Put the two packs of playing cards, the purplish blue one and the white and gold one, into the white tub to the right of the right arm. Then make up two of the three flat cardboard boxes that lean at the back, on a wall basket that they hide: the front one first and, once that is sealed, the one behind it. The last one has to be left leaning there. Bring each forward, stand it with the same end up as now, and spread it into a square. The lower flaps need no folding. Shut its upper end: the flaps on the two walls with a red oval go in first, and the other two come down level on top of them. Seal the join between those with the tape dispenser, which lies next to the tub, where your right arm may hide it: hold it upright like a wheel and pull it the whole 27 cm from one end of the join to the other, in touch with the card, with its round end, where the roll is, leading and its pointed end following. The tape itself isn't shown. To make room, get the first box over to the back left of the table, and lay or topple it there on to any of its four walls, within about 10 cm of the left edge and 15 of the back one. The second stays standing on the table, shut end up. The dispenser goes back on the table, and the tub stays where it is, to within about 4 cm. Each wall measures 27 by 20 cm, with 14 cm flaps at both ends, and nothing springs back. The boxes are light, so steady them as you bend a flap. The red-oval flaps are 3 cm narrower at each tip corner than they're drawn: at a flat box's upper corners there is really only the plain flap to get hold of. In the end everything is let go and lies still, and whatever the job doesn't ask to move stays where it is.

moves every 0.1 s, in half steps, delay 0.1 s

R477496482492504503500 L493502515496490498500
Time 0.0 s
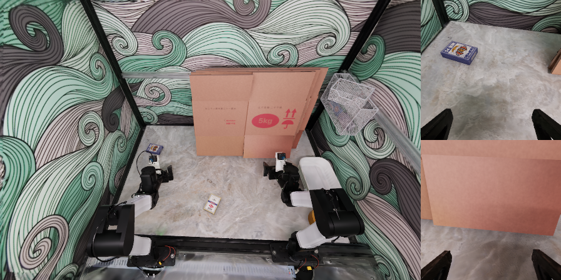C551 R574704379494535593600499507091 L427704374501546589600492503091

R453492463482508503500 L486504529494478496500
R451488461482510505500 L486502533492476497500
R457490455476516506500 L483498541492472497500
R463504453470522506500 L477496544492466497500
R471506460472520504500 L479500538492470497500
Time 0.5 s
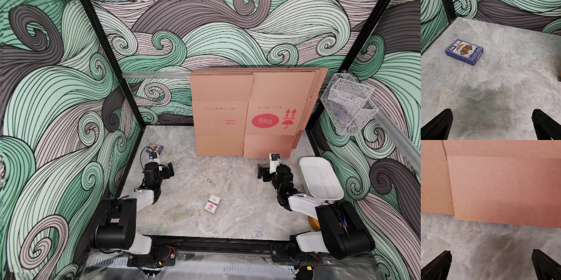C551 R564701373493542591600501507091 L426705379492550587599491514091

R467500456472520504500 L476504536490468495500
R466500450470524504500 L474506536488464495500
R471498456474522504500 L478506532490470497500
R467494452474522504500 L480506531490468497500
R468498448470526504500 L476510530488466497500
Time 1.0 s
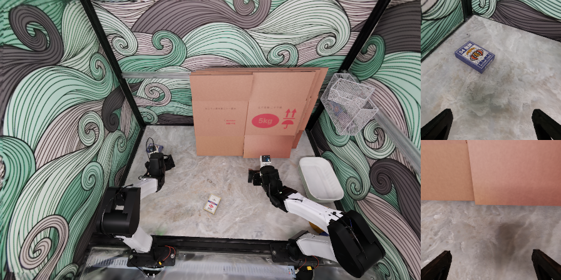C551 R552700365496555583600505502091 L423705387479554581594489532091

R471498452474524502500 L478508530488470497500
R462498451472524502500 L478506530488468497500
R464510446468526500500 L478508526488468497500
R462514447468524500500 L480510526488468497500
R458516447468526500500 L480512526486468497500
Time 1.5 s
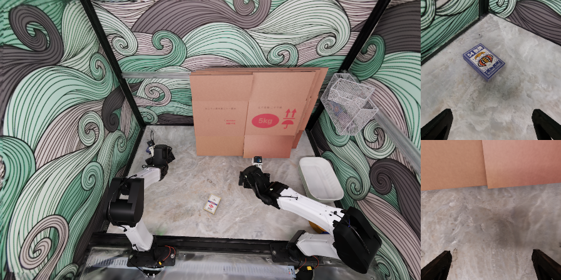C551 R539698357499568574599509494091 L419705394467559574587488548091

R458518449466528500500 L478512524484468497500
R454518451466526498500 L478512524486468499500
R452518451466526498500 L479514520484468499500
R452522449464526501500 L479516518484466499500
R452524449464524501500 L479516518484468499500
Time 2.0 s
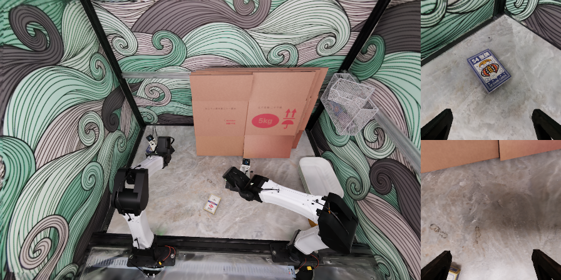C551 R525699350503580560598510482091 L416706402456563564576488563091

R448524448462522501500 L479514518484468499500
R444524444462522501500 L477516514482466499500
R446522446462520501500 L479516512482468499500
R446524444462520499500 L477516510480468499500
R446524442460520499500 L474518506478468500500
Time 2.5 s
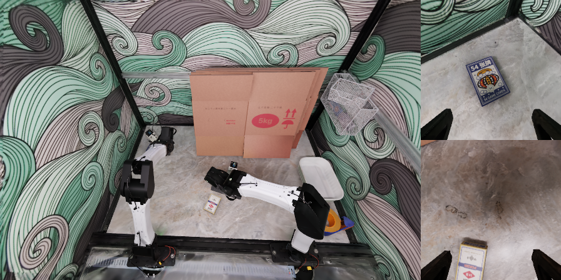C551 R509702343503590543595511470091 L414706410449568553564489576091

R450524443462518497500 L474518506480468499500
R456522445464516497500 L476520496480472501500
R468520448468516494500 L479520487480476503500
R477516454472514494500 L479518481480480503500
R485516459475512492500 L479514483482482505500
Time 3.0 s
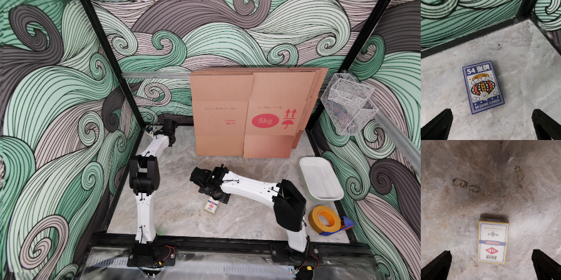C551 R496705337502597526592509461091 L413707416444572542552491585091

R491514465477510492500 L479512483484486505500
R496512468481508491500 L479512483486488505500
R500512472483506491500 L481512483486488505500
R504510474485504491500 L481510485488490505500
R511510479489502489500 L479510491488488505500
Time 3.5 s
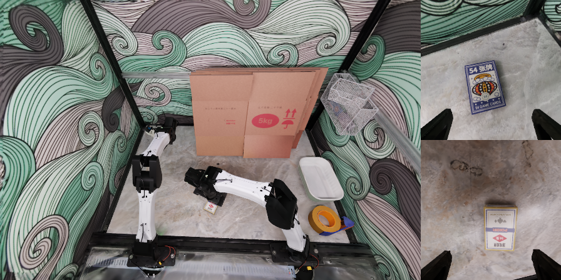C551 R491706333501599517590507456091 L412708416443574536547493588091

R513508483491502489500 L477512494486486505500
R515508485493502488500 L474512498486484505500
R513508485493502490500 L475514488484486505500
R513508485493500490500 L476516476482488507500
R511508487495500490500 L480514471484492507500
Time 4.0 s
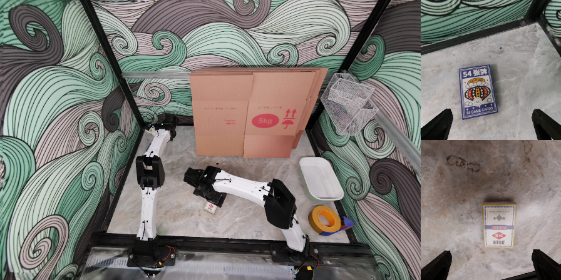C551 R491706332502599514589504455091 L412708420442574533542493590091

R509506491498500494500 L482510473486494507500
R506502496 L484510477488494507500
R504500500 L484508479488496507500
L485508483490496507500
L489506491494498504500
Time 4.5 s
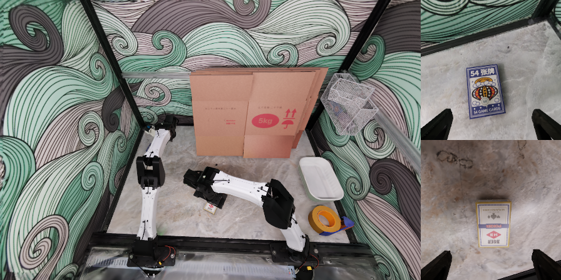C551 R492707331505599512589501455091 L410708418440575528540497592091

L494502496
hold
hold
L502498504
hold
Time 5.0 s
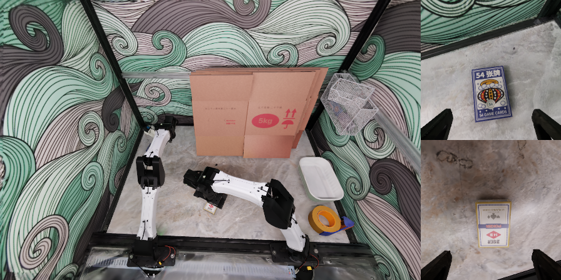C551 R492707331506599512589501455091 L409709417438574526539500592091

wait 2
R498496502
R498496502
R500520502 L490524505
R500544502 L480544507
R500538502 L480544503
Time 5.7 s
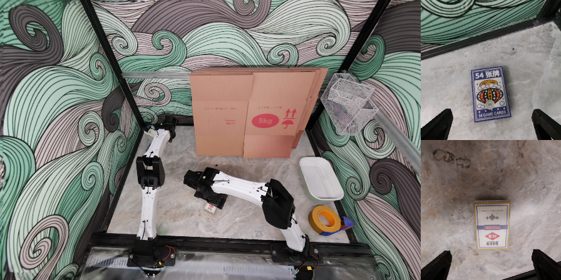C551 R493710330506599512589500455091 L409710417438574527539499592091

R492536507 L476552504
R487536509 L480546507
R492544507 L483548509
R494536504 L488538507
R494532506 L490536507
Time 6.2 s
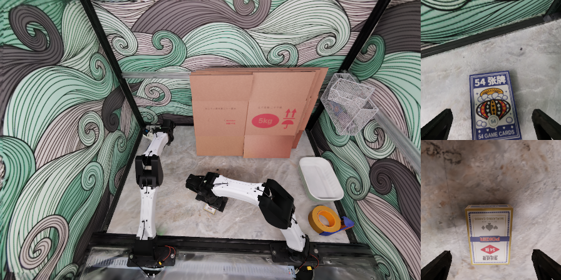C551 R493716330506599512589501455091 L404717417438574526538500592091

R494532506 L492532505
R498536504 L492532503
R500538502 L492534501
R500536502498498496500 L492534501
R500536502 L494534500
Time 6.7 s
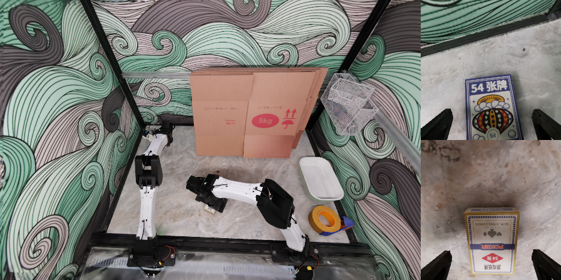C551 R493720331504599513589502455091 L402721418437573526538499592091

R500536502 L494534500
R500530502 L496530500
R500524502 L498524498
R500520502 L502520498496502496500
R502518500 L502518496496502496500
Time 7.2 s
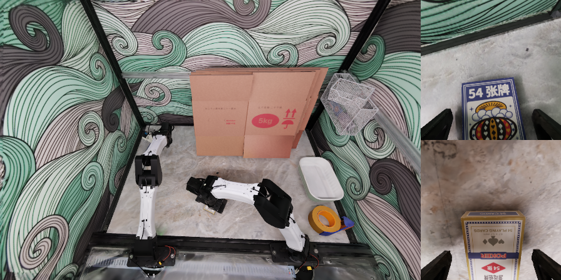C551 R492723331504599513589502455091 L401723419437573526538499592091

R502518500 L502516498498502496500
R502514500 L502508500
R502510500 L502506498
L502504498
L502504498
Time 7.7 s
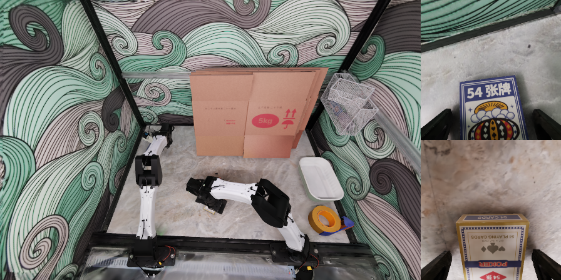C551 R493725331506599512589500455091 L401725419437574526539500592091

L504504498
L504504496
L502504496
L502504498
hold
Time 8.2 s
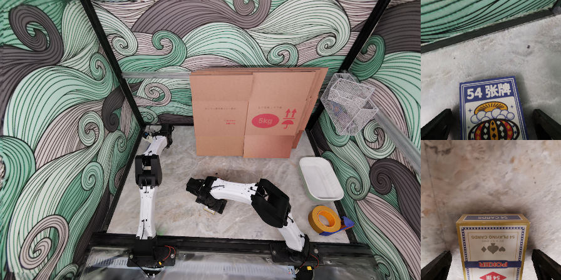C551 R493725331506599512590500456091 L401725419437573527539500592091

hold
R500498500500500502493 L502502500500500498493
R500498500500500502493 L502502500498500498493
R500498500500500502486 L502502500500500498486
R500498498500500500486 L504502502500500498486
R500498498500500500486 L504500504502502498486
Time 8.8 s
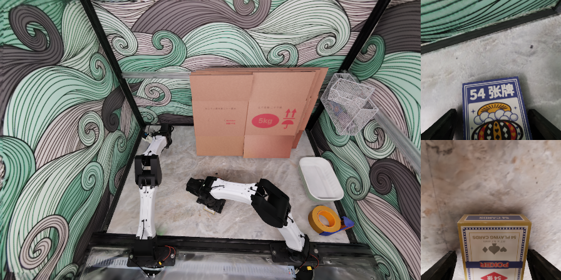C551 R492725331505599512590501456076 L400725418438574526539500592077

R502498498500500500486 L506502504500502498486
R502498500500500500486 L504502504500502500486
R502498500500500500486 L504502502500502500486
R500496500500500500486 L504502504500502500486
R498496500500500500493 L504502502500502500493
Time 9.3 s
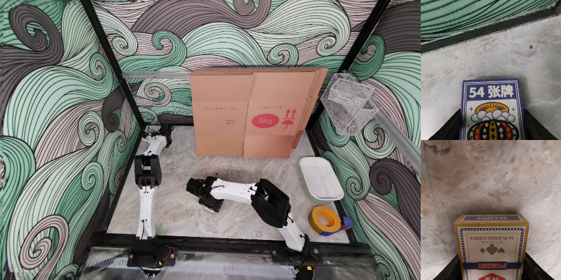C551 R493725331506599512590500456057 L401725419438574526538500592062

R500496500500500500493 L504502500498502500493
R508452501500500500493 L521472486498516500493
R518406505502498500490 L538440471498530500490
R537388509 L555428460500536500490
R548378521506494506490 L570418465502538502490
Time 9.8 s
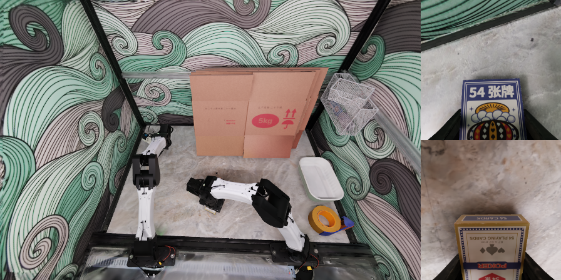C551 R495722330508599511590498457057 L403725414442577528545501590061

R562388526506494506490 L577406480511538507490
R549426517504494502490 L554408504517526509490
R559452514504492496490 L550402504523524508490
R569466513504490494490 L546398505527520510490
R584462520506490496490 L554394492527522510490
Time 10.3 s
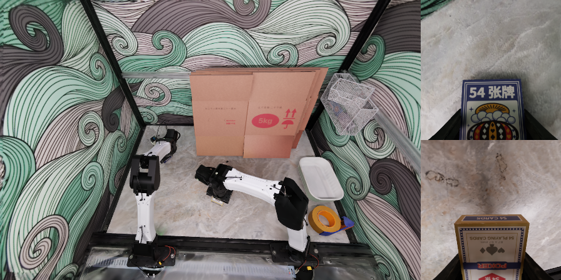C551 R503707334505599513591501459057 L417724404452582532563506578061

R566458521508492499490 L539392507527516512490
R564454528510490501490 L547394511531518510490
R566458527510488501490 L548402505529518510490
R578462529508488499490 L555408490527520508490
R560466526508490499490 L544408501527514508490
